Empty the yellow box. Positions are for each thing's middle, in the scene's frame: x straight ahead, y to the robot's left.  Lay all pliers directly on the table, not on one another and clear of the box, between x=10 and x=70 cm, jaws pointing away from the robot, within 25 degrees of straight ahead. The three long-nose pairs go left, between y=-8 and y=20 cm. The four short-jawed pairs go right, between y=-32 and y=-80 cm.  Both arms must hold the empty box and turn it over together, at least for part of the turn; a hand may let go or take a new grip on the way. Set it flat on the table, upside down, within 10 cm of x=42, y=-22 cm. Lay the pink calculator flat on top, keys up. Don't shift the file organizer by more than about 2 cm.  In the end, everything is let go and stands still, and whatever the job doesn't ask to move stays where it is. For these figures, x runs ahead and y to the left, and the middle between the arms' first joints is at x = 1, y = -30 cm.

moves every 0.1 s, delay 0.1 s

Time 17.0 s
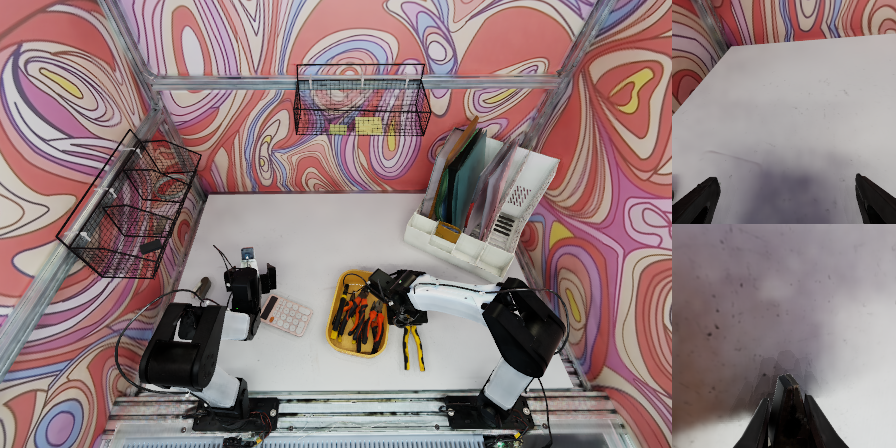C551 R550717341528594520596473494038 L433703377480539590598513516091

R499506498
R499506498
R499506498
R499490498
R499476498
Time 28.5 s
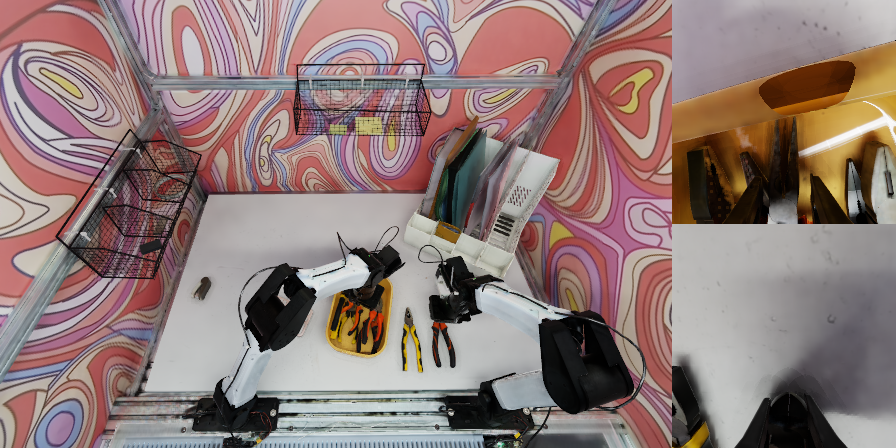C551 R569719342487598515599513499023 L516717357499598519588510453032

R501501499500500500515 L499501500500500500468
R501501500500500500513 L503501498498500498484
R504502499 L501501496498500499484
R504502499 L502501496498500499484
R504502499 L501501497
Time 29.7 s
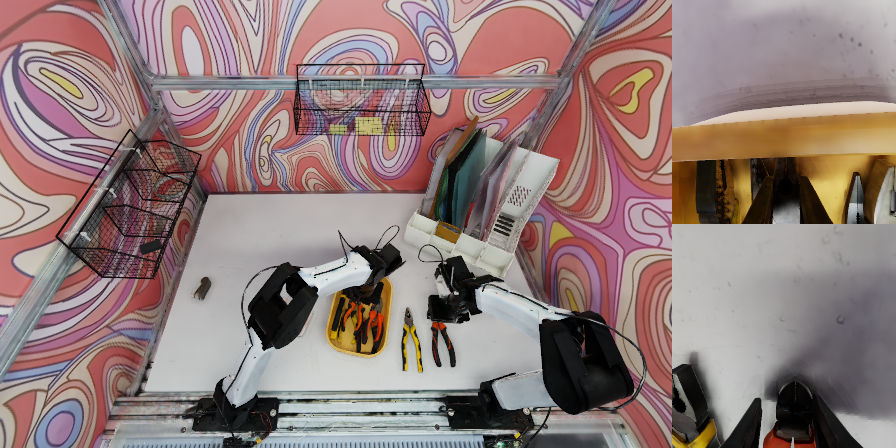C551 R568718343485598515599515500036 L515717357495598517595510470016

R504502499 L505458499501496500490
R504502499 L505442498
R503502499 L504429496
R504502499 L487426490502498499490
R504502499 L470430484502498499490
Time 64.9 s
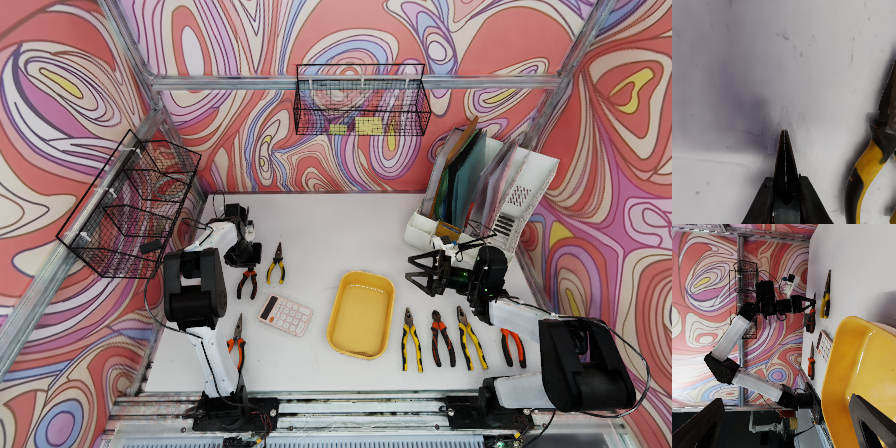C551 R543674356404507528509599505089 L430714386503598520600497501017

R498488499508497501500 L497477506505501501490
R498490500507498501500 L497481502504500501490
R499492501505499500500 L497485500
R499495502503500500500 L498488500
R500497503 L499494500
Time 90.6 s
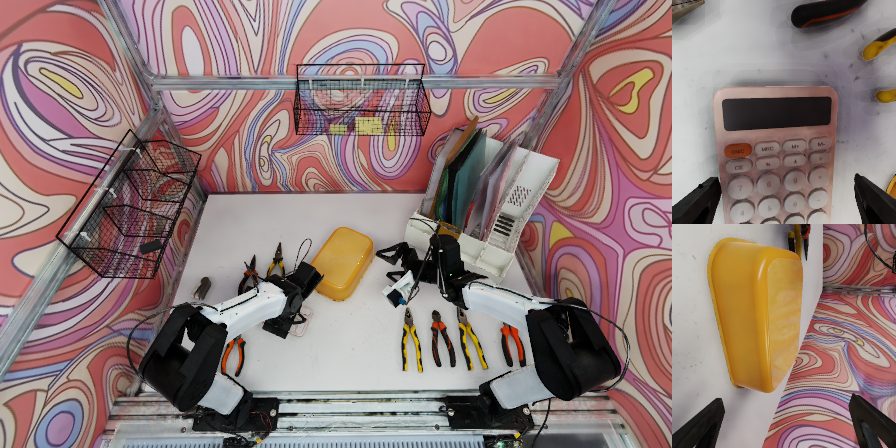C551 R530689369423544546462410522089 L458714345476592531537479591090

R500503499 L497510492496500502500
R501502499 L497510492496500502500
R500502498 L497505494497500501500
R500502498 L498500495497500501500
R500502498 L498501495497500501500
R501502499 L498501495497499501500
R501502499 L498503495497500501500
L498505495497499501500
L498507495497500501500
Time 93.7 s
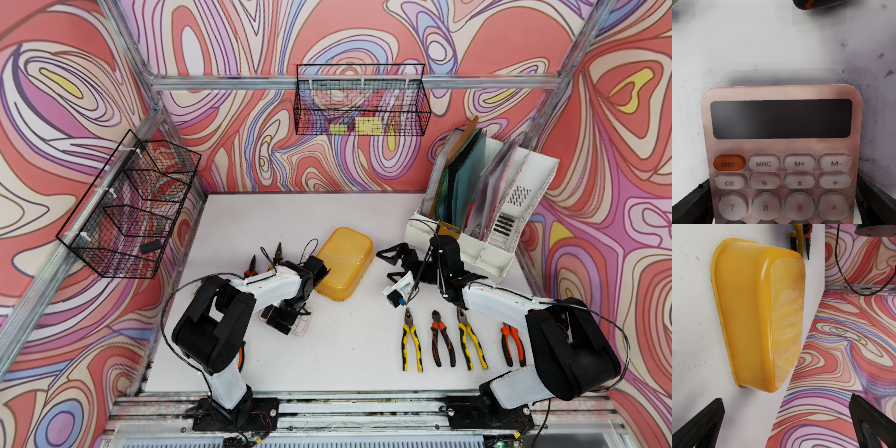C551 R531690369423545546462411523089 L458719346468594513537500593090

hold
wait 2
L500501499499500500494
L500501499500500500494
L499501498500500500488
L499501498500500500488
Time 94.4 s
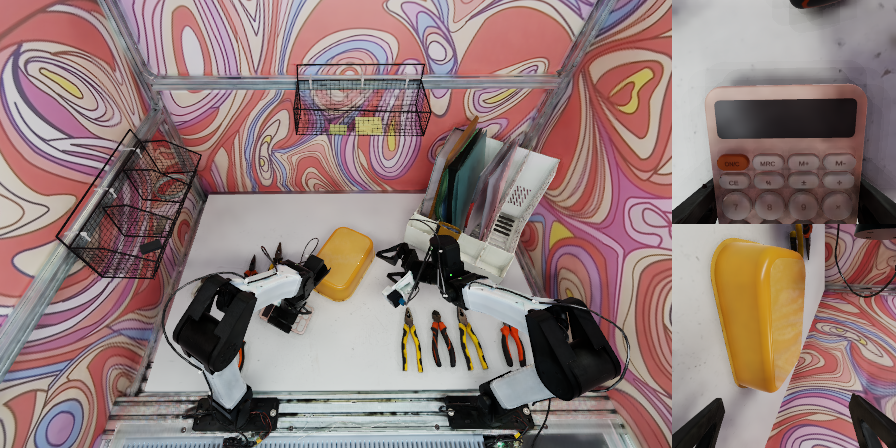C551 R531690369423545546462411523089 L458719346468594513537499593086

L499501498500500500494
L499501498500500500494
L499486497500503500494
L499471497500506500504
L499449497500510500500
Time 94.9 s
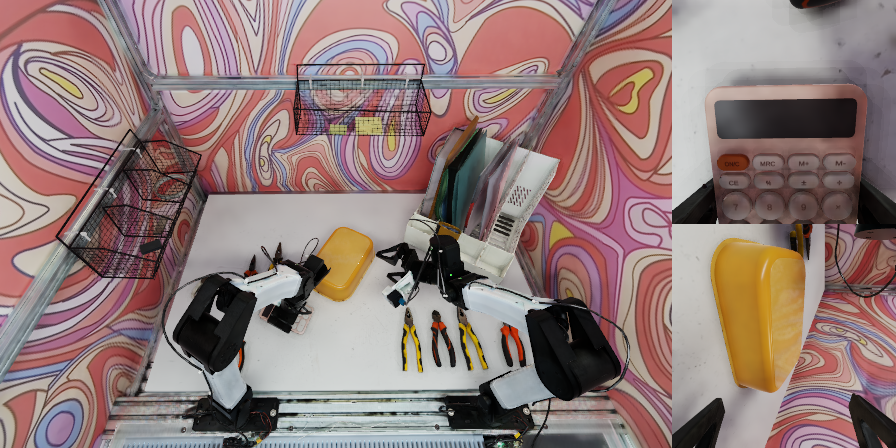C551 R531690369423545546462411523089 L459719346469594512538500592085

L499428498500514500500
L504416506503519500500
L505416508502524502500
L511440512500531504500
L516460517499536505500
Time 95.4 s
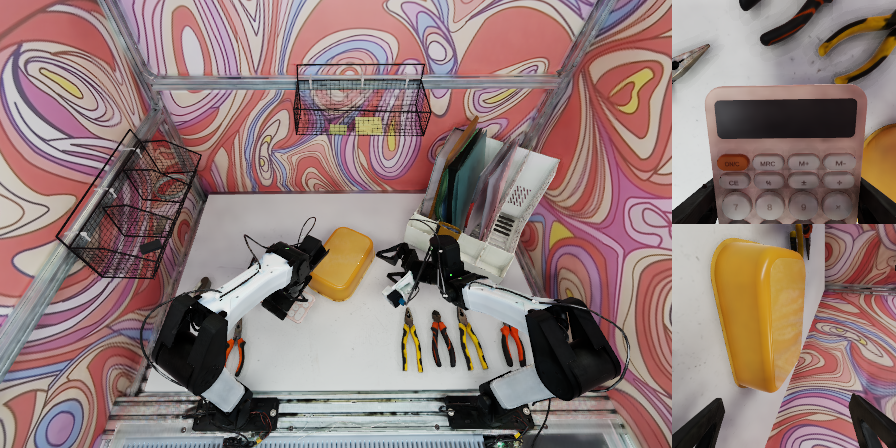C551 R531690369423545546462411523089 L462695349475595520556497583086

L523477523500539504500
L528485530501541504500
L533487537503541502500
L536485542505542500500
L539483544506542499500
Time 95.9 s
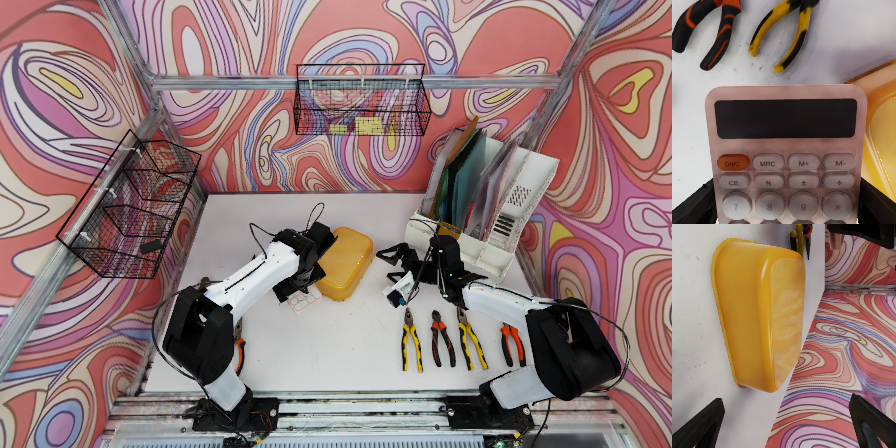C551 R531690369423545546462411523089 L471693358483596523587503550086

L539482545507542499500
L540482545507542499500
L540482545507542498500
L540482545507542498500
L540482544507542497500
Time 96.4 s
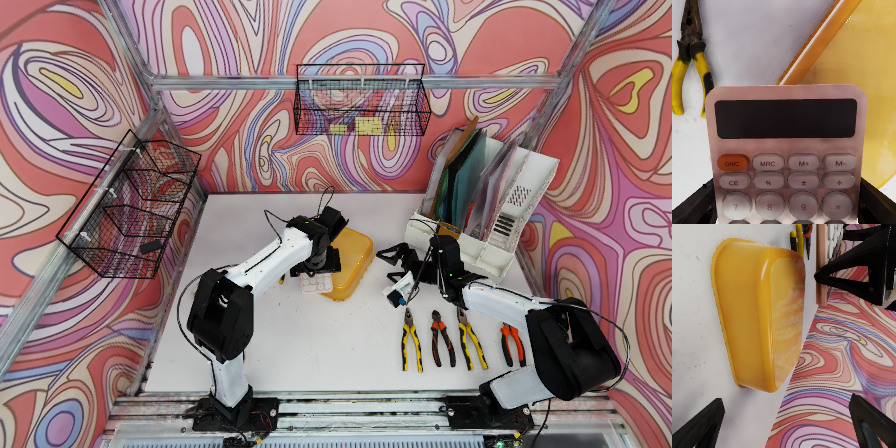C551 R531690369423545546462411523089 L485694371498596526600501502086

L539486545507541497500
L539489545508539497500
L536492540508535497500
L532492535508531498500
L522487526508521498500
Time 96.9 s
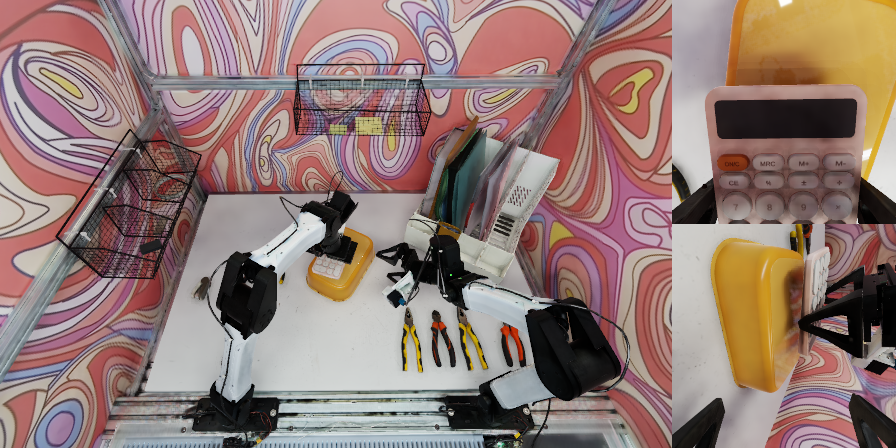C551 R531690369423545546462411523089 L498698384512597523592498460086

L513482518508513497500
L507480512507507498500
L505479511507503497500
L504479512507502497500
L504480512507501497500
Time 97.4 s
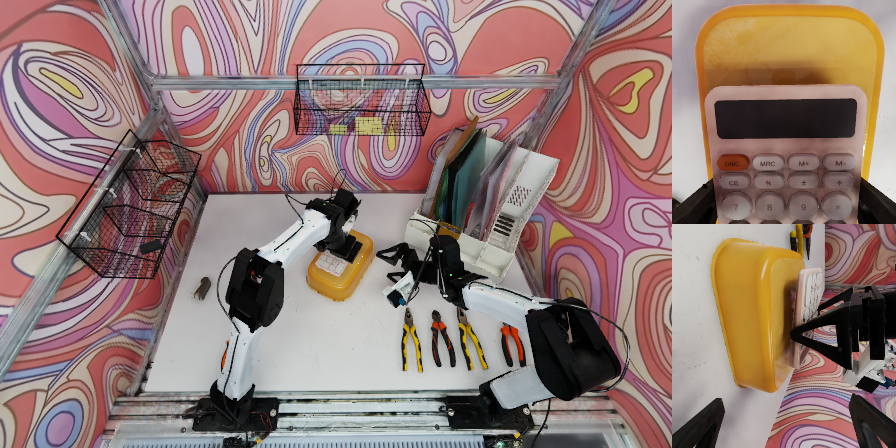C551 R531690369423545546462411523089 L501698386515596522587498451086

L504481511507501498500
L503485508505500498500
L502490505504500499500
L501493503
L501494502
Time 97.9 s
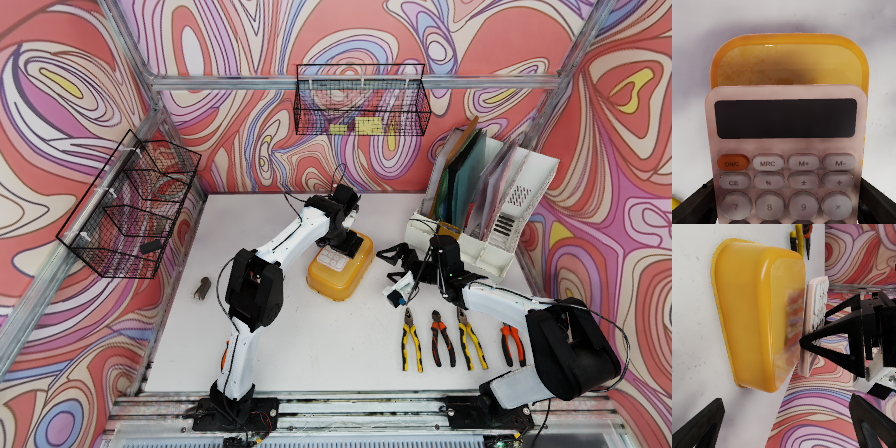C551 R531690369423545546462411523089 L502695388517595526586498450086

L501494501
L500495500
L500495500
L500495500
L500496499
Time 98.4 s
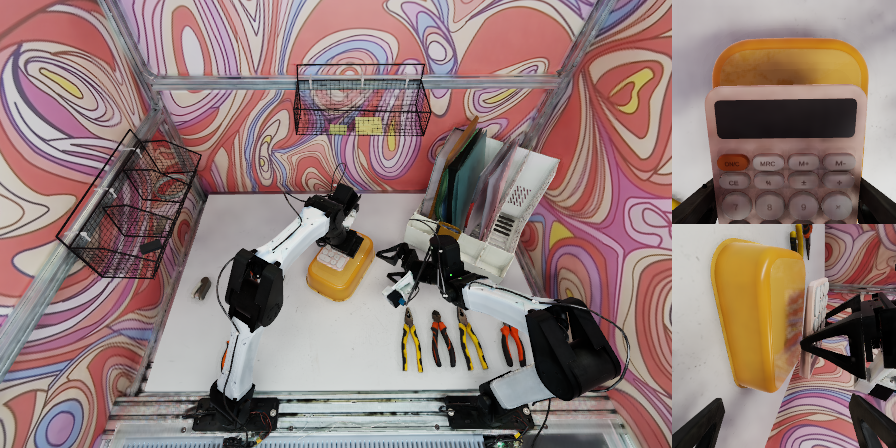C551 R531690369423545546462411523089 L502694389517595527586499450085

L500497499
hold
hold
L500502499
L500502499
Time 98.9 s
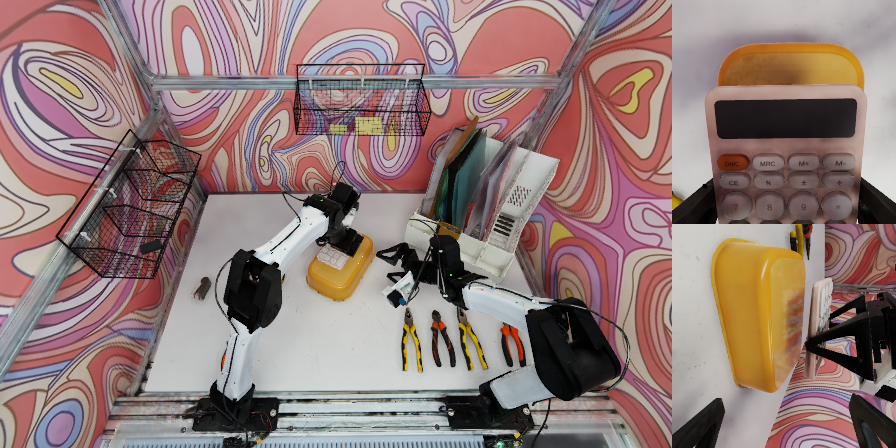C551 R531690369423545546462411523089 L502693389517594528586499450085

L500502499
L500502499
L500502499
L499502499
L499502500
L499511499499500500490
L500519499
L500524499
L501521501
L503515503
L503512504
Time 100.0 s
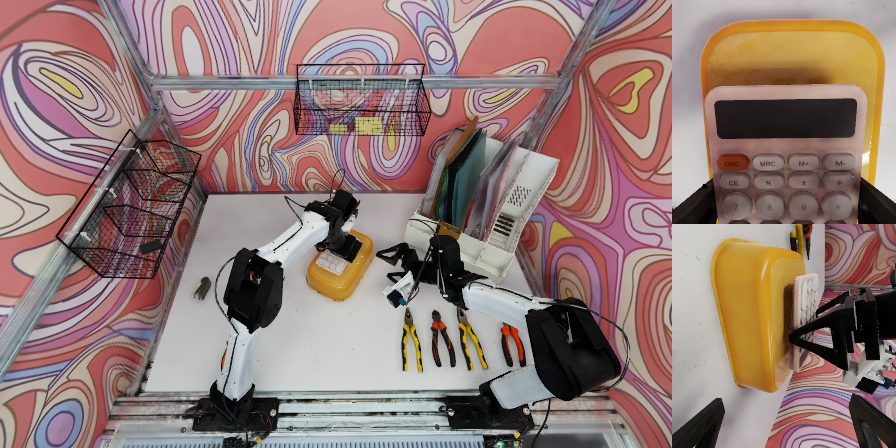C551 R531690369423545546462411523089 L501700388516595526587499450085

L503512503
L502513502
L502511501
L501508500
L501506500500500500514
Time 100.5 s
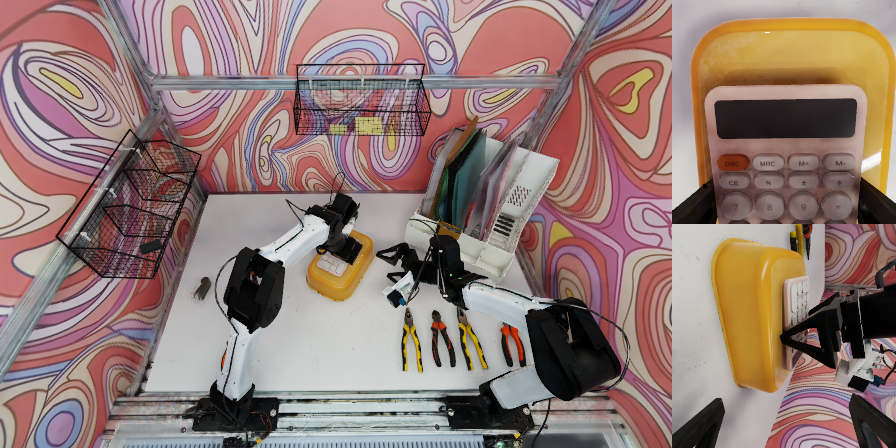C551 R531690369423545546462411523089 L502702388517594528587499450085

L500506499499500500506
L500506499499500500505
L499506499
L499506498
L499506497
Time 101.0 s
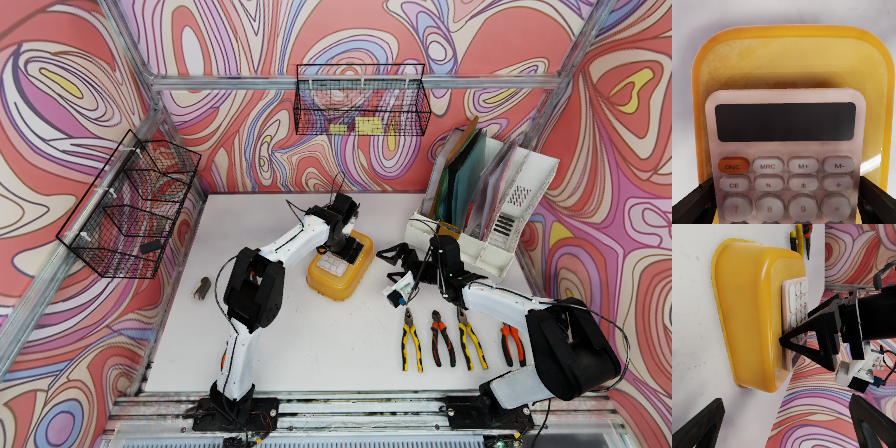C551 R531690369423545546462411523089 L502702389518594529587499450090

L500505498
L499505498
L498494495
L496484493
L493473490
L492464488
L486452485
L481444481
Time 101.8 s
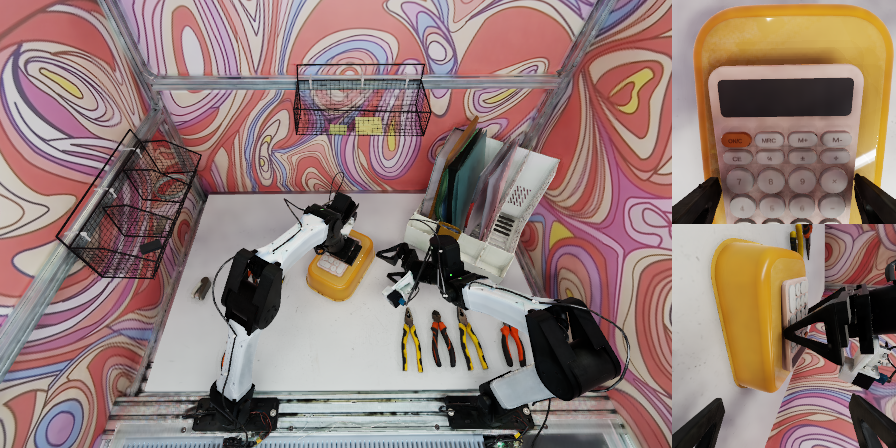C551 R531690369423545546462411523089 L500698385516595526587499450090

L472440475
L466441470
L466452470
L470464470497501502500
L481482479496502502500
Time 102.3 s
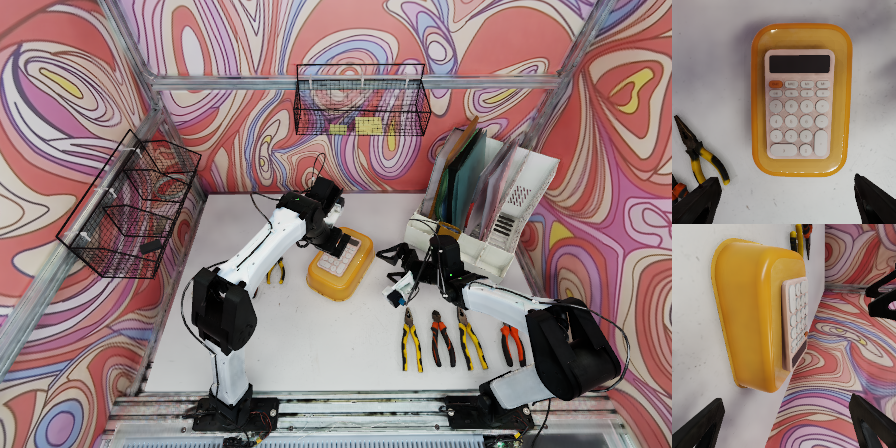C551 R531690369423545546462411523089 L489675377518593531587499451090

L489494486496502502500
L495499493497502501500
L497499496
L497499497
L497498498
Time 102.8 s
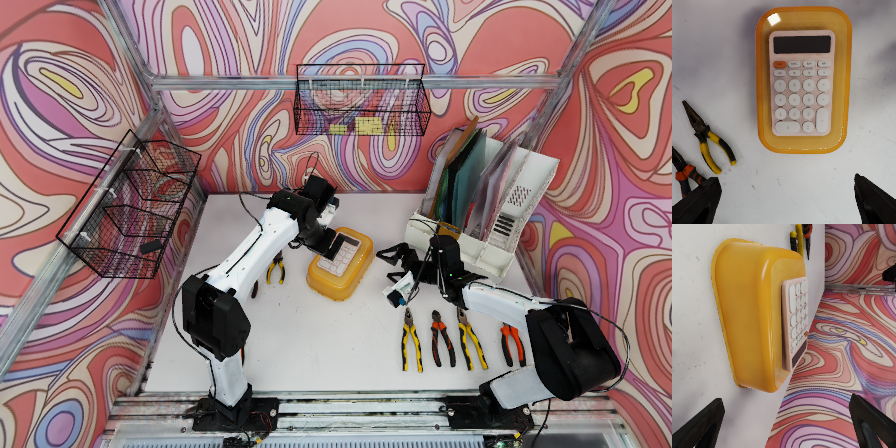C551 R531690369423545546462411523089 L487674374517594529587500450090

L498498498
L499498499
L500498500
L500497501
L500497501
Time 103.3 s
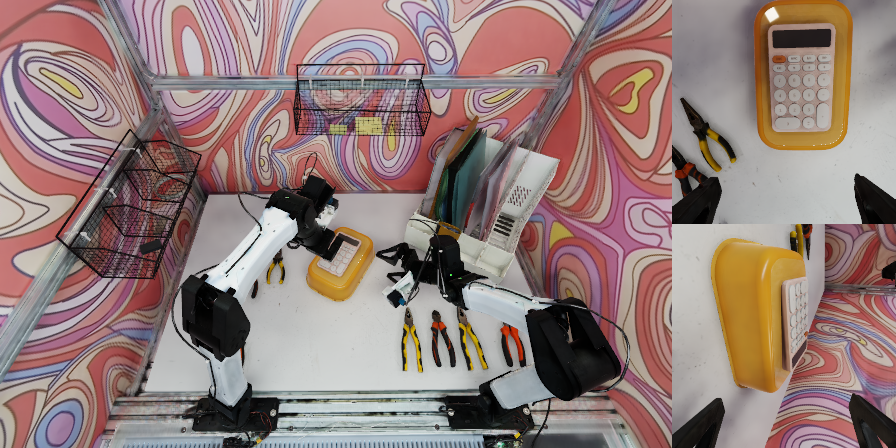C551 R531690369423545546462411523089 L487674373517595527586499449090

L500497501
L501497501
L501497501
L501497501
L501497501
L501497501
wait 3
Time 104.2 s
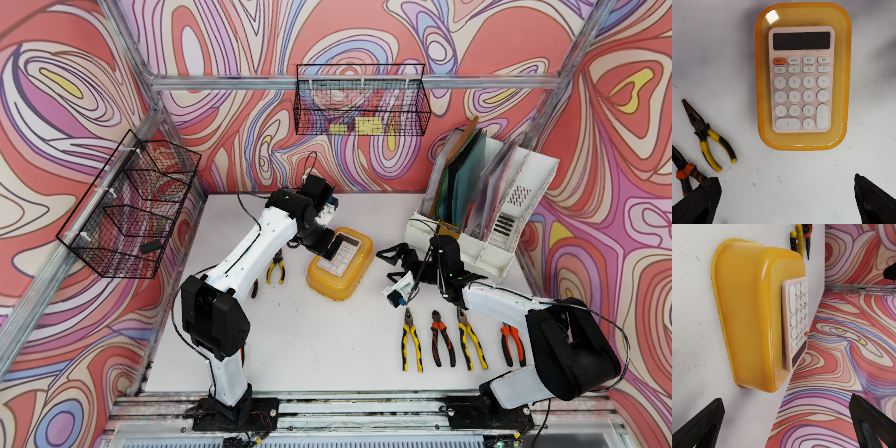C551 R531690369423545546462411523089 L487673374517594528586499449090

hold
hold
hold
hold
hold
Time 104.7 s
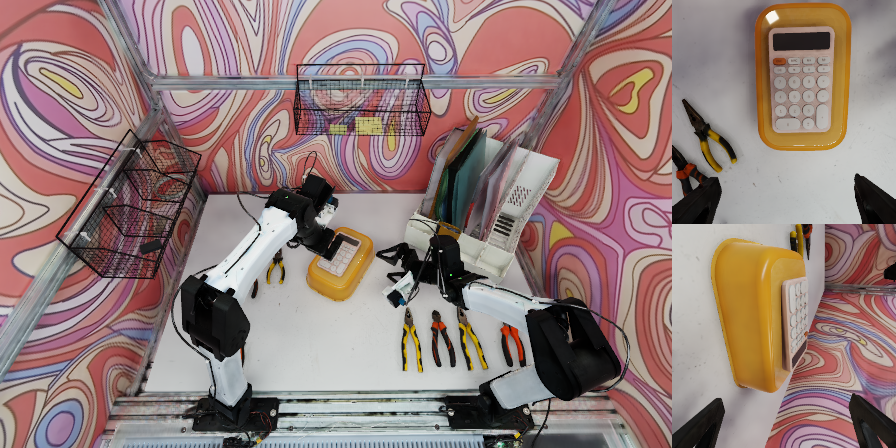C551 R531690369423545546462411523089 L487673374517594528586499449090

done
